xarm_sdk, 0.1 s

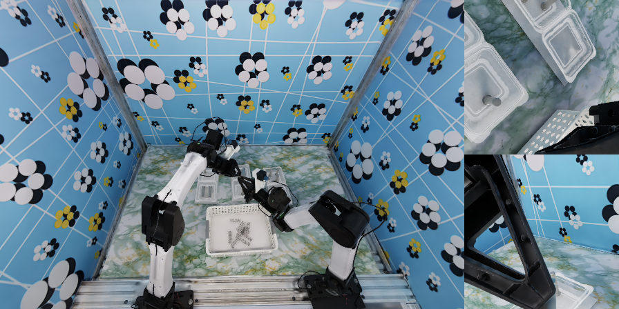R 386 -9 187, 76 65 7, 65 -74 -20, 11. L 402 12 214, 8 -65 -76, -58 -65 49, 29. Camera -74 84 878, 66 -7 -75, -10 -99 1
right.set_servo_cartesian([385.9, -8.5, 186.8, -70.2, -77.5, -68.9])
right.set_gripper_position(98)
left.set_servo_cartesian([402.2, 11.7, 213.8, 146.9, -25.1, -26.1])
left.set_gripper_position(266)

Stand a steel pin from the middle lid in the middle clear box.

right.set_gripper_position(0)
left.set_servo_cartesian([404.9, 6.5, 212.4, 146.9, -25.3, -26.1])
left.set_gripper_position(267)
